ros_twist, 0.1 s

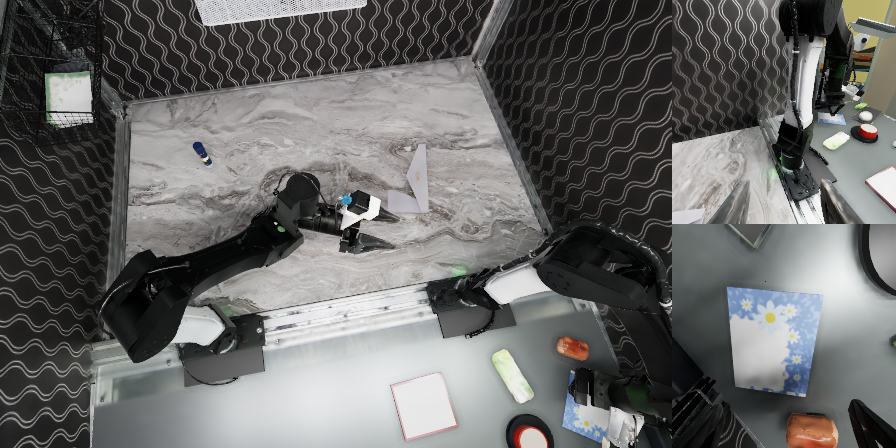R -265 -474 75, -11 -8 -99, 45 88 -13, 92. L 106 -93 254, -36 -93 -7, -93 36 1, 51. Camera -111 50 889, 37 -7 -93, -18 -98 0

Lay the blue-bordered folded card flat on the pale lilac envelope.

right_twist: {linear: {x: -0.019, y: -0.001, z: -0.008}, angular: {x: -0.08, y: 0.18, z: -0.12}}
right_gripper: {position: 0.092}
left_twist: {linear: {x: 0.000, y: 0.000, z: 0.000}, angular: {x: 0.00, y: 0.00, z: 0.00}}
left_gripper: {position: 0.050}
